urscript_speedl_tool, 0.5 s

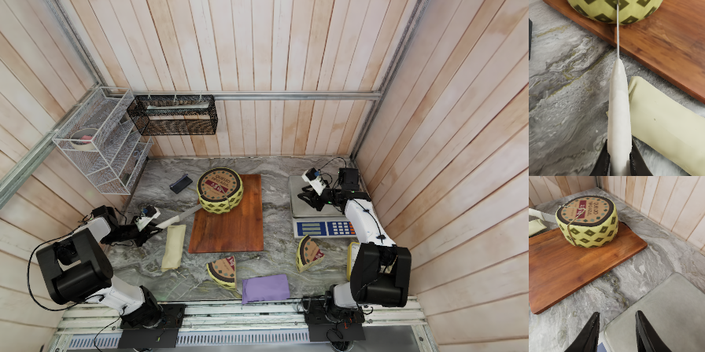R 149 693 484, -72 50 48, 56 1 83, 31. L -425 820 397, 55 70 46, 64 0 -76, 16. Camera 890, 0 77 63, 100 0 0

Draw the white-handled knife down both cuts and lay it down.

speedl(in_tool([0.000, 0.000, 0.000, 0.00, 0.00, 0.00]), a=5) # right
rq_move(175) # right
speedl(in_tool([0.002, 0.000, 0.000, 0.02, 0.00, 0.01]), a=5) # left
rq_move(255) # left
